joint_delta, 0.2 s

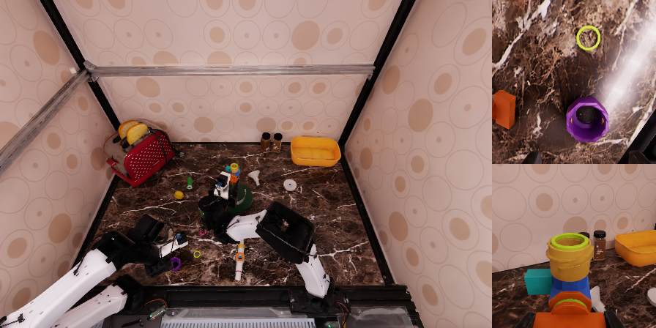R joints 65 119 65 52 80 2, 367 -6 185, 94 -35 -1, -35 -94 -2, 45. L joints -32 45 33 -62 6 29, 117 209 80, 17 -24 -96, -88 -48 -3, 59. Camera -131 -52 878, 64 -1 -77, -1 -100 1

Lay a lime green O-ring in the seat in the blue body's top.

R504505511482507500489 L499512485504500493501
